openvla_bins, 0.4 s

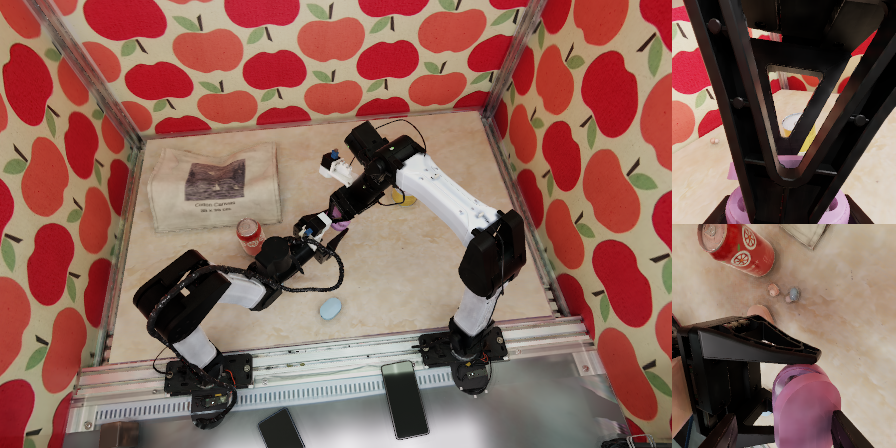R 7 -25 899, -53 48 70, 60 -37 71, 56. L -3 -3 937, 72 -60 35, 68 71 -19, 59. Camera 977, -2 -48 -88

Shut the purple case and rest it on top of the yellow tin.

130 128 134 139 141 124 156 128 128 128 128 128 128 125
